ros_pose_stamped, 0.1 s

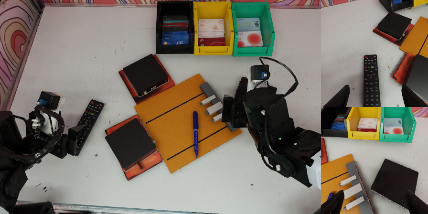R 314 -173 114, 82 5 -57, 6 -100 0, 91. L 244 266 118, 74 -30 -60, -39 -92 -1, 76. Camera 18 3 696, 42 6 -91, 2 -100 -5
right_pose: {position: {x: 0.3144, y: -0.1735, z: 0.1141}, orientation: {x: -0.886, y: -0.024, z: -0.462, w: 0.015}}
right_gripper: {position: 0.0910}
left_pose: {position: {x: 0.2436, y: 0.2660, z: 0.1176}, orientation: {x: 0.877, y: -0.180, z: 0.437, w: 0.081}}
left_gripper: {position: 0.0759}

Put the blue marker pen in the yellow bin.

right_pose: {position: {x: 0.2747, y: -0.1378, z: 0.0936}, orientation: {x: -0.924, y: 0.013, z: -0.382, w: -0.011}}
left_pose: {position: {x: 0.1847, y: 0.2317, z: 0.1188}, orientation: {x: 0.861, y: -0.327, z: 0.365, w: 0.139}}
left_gripper: {position: 0.0671}
